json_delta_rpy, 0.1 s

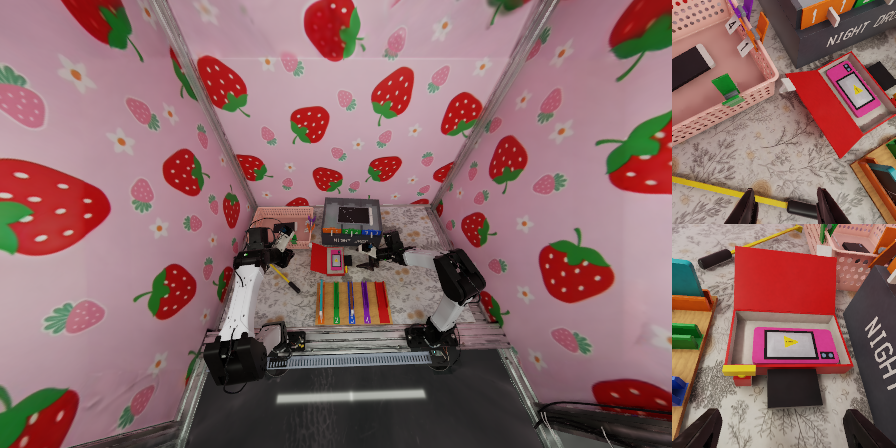R 327 -38 88, 13 88 -46, 99 -7 13, 82. L 291 274 208, 55 -32 -77, -50 -86 0, 40. Camera -119 87 893, 63 -2 -77, -3 -100 0

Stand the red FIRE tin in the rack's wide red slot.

{"right": {"position": {"x": 2.7, "y": -0.4, "z": -14.0}, "rotation": {"roll": -0.1, "pitch": 1.7, "yaw": 0.0}, "grip": 0.88}}
